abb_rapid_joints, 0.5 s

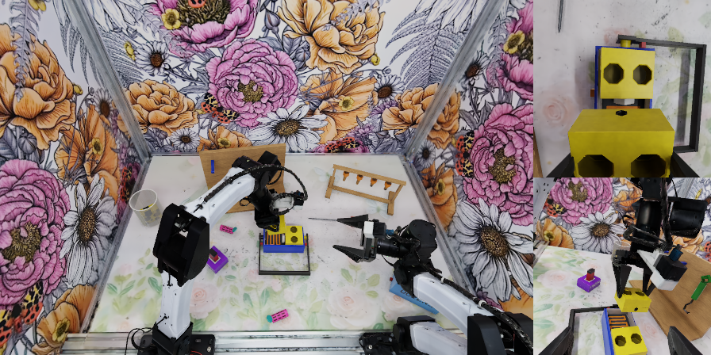R joints 2 64 17 47 -73 -14, 229 -135 222, 26 97 0, 93 -25 26, 69. L joints -32 116 102 -68 20 55, 327 34 134, -6 -35 -93, -100 -1 6, 62. Camera -134 67 880, 65 -1 -76, -1 -100 0
T_ROB_R: MoveAbsJ [2.0,64.0,16.9,47.2,-72.6,-13.7], vmax, fine, tool0;
T_ROB_R: g_MoveTo 69.5;
T_ROB_L: MoveAbsJ [-31.6,115.6,102.1,-67.8,20.0,55.3], vmax, fine, tool0;
T_ROB_L: g_MoveTo 62.0;

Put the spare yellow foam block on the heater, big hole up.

T_ROB_R: g_MoveTo 70.1;
T_ROB_L: MoveAbsJ [-32.0,117.5,100.1,-68.6,19.4,55.3], vmax, fine, tool0;
T_ROB_L: g_MoveTo 50.8;
